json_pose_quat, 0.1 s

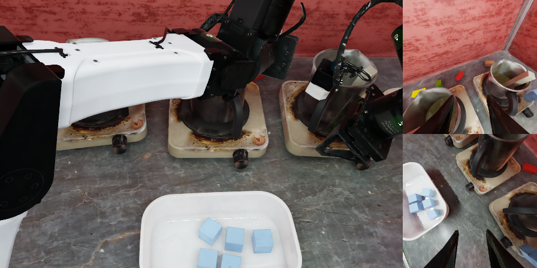R 298 -184 166, 32 48 -82, 86 -51 3, 41. L 459 -100 231, 83 -39 -40, -42 -91 0, 48. Camera -85 29 599, 67 -2 -74, 0 -100 2
{"right": {"position": [0.298, -0.184, 0.166], "rotation": [0.136, -0.825, -0.478, -0.271], "gripper": 0.041}, "left": {"position": [0.459, -0.100, 0.231], "rotation": [0.118, 0.818, -0.182, 0.533], "gripper": 0.048}}

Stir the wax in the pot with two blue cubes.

{"right": {"position": [0.324, -0.208, 0.190], "rotation": [0.148, -0.823, -0.444, -0.322]}, "left": {"position": [0.437, -0.109, 0.217], "rotation": [0.124, 0.816, -0.191, 0.531]}}
